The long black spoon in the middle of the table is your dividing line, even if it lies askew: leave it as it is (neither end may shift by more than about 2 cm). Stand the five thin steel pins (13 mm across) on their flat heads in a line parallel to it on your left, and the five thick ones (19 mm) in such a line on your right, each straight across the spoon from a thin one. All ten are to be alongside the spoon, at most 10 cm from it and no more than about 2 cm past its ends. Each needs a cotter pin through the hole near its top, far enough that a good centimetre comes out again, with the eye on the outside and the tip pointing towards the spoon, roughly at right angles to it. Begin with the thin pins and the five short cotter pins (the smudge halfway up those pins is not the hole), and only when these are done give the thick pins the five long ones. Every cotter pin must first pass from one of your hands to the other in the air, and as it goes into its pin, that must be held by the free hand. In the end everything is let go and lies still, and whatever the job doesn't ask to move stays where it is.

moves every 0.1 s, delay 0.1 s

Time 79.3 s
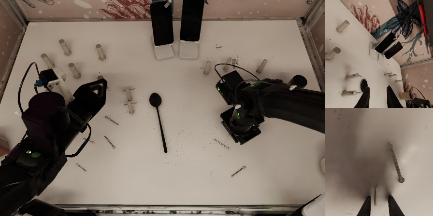C563 R558674312508600503548499412018 L464627331533530589559419505025

R500502502501500500490
R501499500
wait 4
R502487497
R503476495
R494463498501485502499
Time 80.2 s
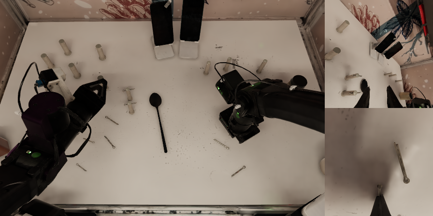C563 R558674312508600504548499412002 L464627331533530589559419505025

R485453503503470505499
R475454509506453507499
R470463509506444508499
R468471506506438507499
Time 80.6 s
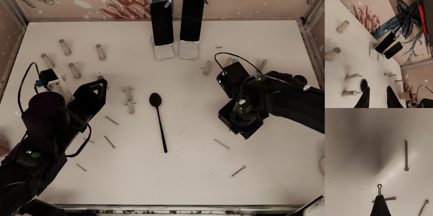C563 R554664313503600508570504429002 L464627331533530589559419505025

R467474507507435508499
R464472510511434508499
R463469512513433509499
R460467514516433510499
